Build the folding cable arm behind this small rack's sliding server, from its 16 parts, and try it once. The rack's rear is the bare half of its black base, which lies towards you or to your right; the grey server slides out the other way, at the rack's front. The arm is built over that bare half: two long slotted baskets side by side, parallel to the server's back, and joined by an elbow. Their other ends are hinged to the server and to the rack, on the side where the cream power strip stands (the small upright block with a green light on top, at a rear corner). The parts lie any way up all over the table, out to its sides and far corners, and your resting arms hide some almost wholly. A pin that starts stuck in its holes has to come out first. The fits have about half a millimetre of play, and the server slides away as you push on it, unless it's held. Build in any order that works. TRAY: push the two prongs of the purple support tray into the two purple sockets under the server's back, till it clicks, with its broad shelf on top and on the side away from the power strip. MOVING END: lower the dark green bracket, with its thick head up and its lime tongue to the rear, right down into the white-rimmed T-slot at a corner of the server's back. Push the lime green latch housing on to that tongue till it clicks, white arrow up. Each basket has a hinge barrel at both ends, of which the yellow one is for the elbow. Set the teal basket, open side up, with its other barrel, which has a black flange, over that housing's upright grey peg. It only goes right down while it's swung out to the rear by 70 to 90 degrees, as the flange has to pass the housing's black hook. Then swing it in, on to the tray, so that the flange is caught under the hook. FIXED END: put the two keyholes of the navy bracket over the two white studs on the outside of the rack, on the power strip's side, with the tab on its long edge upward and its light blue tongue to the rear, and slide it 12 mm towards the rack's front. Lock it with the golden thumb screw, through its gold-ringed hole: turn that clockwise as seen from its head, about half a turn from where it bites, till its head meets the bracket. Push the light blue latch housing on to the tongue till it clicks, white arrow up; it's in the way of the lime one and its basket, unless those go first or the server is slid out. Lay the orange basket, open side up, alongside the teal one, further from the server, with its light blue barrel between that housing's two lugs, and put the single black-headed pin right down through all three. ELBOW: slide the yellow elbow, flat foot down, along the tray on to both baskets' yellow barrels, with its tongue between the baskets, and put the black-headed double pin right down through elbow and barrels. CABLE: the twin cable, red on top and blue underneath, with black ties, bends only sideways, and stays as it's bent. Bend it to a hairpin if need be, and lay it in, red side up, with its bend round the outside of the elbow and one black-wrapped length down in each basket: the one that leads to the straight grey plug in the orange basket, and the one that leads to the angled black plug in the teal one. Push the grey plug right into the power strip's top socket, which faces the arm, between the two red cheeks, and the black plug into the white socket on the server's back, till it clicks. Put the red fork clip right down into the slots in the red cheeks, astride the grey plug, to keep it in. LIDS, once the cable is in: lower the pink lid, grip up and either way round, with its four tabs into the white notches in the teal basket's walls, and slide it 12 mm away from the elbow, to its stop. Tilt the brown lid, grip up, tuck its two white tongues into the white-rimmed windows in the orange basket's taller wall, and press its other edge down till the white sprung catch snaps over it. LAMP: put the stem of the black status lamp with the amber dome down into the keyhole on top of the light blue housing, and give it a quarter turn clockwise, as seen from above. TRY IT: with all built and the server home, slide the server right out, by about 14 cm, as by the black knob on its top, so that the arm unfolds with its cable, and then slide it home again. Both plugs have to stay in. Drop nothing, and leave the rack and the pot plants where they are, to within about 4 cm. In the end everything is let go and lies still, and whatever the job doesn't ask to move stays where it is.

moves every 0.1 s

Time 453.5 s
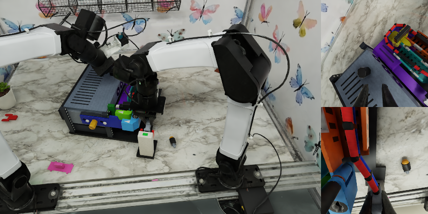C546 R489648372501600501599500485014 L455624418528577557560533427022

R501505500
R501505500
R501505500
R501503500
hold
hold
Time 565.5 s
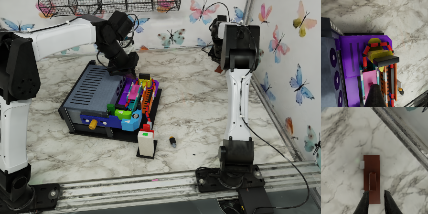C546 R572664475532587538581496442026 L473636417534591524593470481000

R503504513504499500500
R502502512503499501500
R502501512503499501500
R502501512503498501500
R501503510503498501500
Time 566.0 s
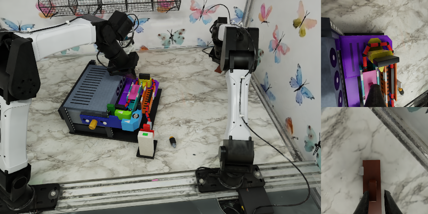C546 R574666477532587538581496441026 L473636417534591524593470481000

R500503509502498501500
R499500509503498501500
R498498508503497501500
R497495507503497501500
R497496507503497501500
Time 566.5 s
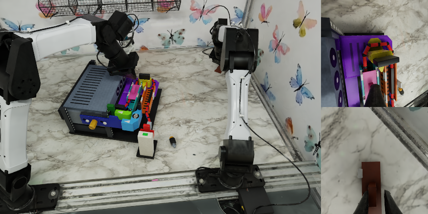C546 R574668478532587539581496441026 L473636417534591524593470481000

R497496506502498501500
R498497505
R498497504
R499498504
R499498503
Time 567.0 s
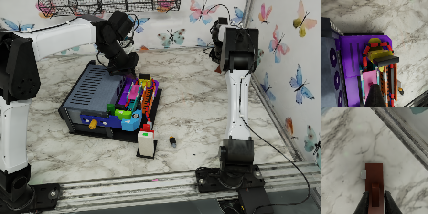C546 R573667479531586540582498442026 L473636417534591524593470481000

hold
R500502499
R500503498
R500503499
R500503499
R500502499
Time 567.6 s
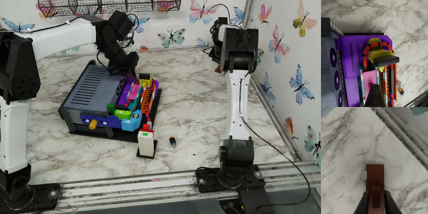C546 R573667479531586541582498443026 L473636417534591524593470481000

hold
hold
hold
hold
R500499499500500500474
R500499499500500500474
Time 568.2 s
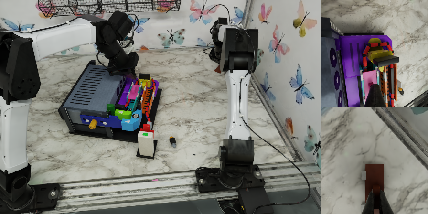C546 R573667479531586540582498443010 L473636417534591524593470481000

R500499499500500500491
R500499499500500500491
R500499499500500500491
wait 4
R498489499 L485499496497498498500
R496479498 L471499493493495496500
R495470498 L461496491491493495500
R484466494499499499491 L460492491492492493500
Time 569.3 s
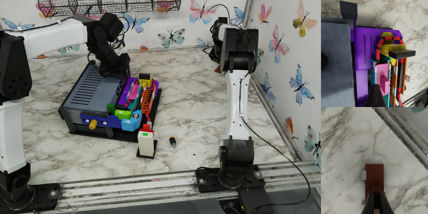C546 R573666478530587538582497443010 L464636415534592520594468488000

R471463492500498499491 L464492486491492491500
R459462490500497499491 L467494481490493490500
R465467493 L479496486492495492500
R468471489500499499491 L479497485492495492500
R471476484498500498491 L479498481491494491500
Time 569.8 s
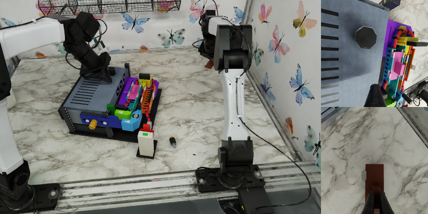C546 R559658476527588538585496448010 L451635409540590516592460500000

R468475480497500497491 L473498477489493489500
R476476484 L479495483492494491500
R472474483500500497491 L482494483493494490500
R472473480499500497491 L484496479492494490500
R470472476499500497491 L480498474490492488500
